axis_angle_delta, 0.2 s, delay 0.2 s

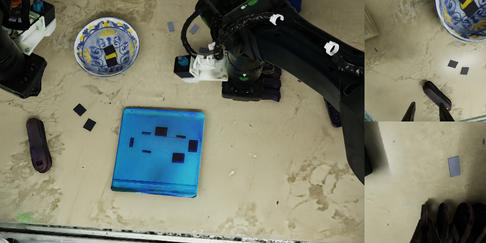R 335 -66 28, 0 0 -100, 99 -11 0, 7. L 310 297 107, 0 0 -100, -42 -91 0, 29. Camera 3 2 860, 31 4 -95, 1 -100 -4

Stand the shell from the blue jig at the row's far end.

right position: -0.1 -0.1 -0.3; rotation: -0.69 0.61 -0.39 0.2; gripper: 1.9
left position: 0.0 0.0 0.0; gripper: 2.8
